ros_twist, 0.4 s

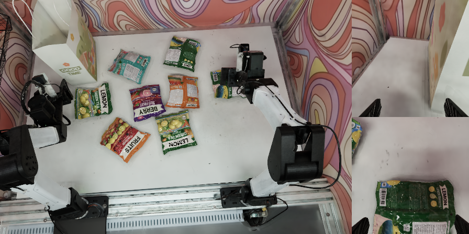R 456 -303 99, 63 1 -77, -3 -100 -3, 93. L 461 404 88, 94 21 -28, 22 -98 -1, 69. Camera 31 -43 890, 31 -2 -95, -7 -100 0

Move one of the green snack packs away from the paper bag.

right_twist: {linear: {x: 0.022, y: -0.001, z: 0.007}, angular: {x: 0.00, y: 0.69, z: 0.03}}
right_gripper: {position: 0.093}
left_twist: {linear: {x: 0.001, y: 0.001, z: 0.000}, angular: {x: 0.00, y: 0.00, z: 0.00}}
left_gripper: {position: 0.061}
